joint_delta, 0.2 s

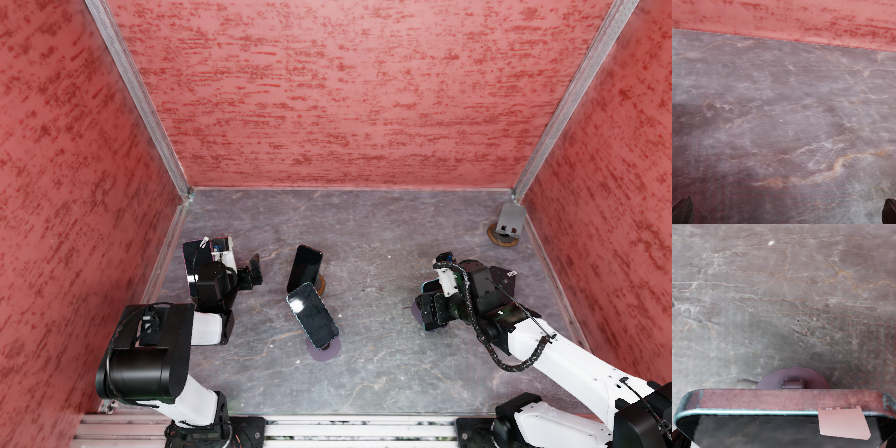R joints 23 65 32 -16 1 6, 285 -193 107, 62 22 -76, 30 -95 -3, 95. L joints 2 90 21 48 2 -5, 389 311 105, 94 -1 -35, 3 -99 10, 95. Camera -120 54 881, 63 0 -78, 0 -100 0

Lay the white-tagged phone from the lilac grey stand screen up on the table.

R499505501501492501501
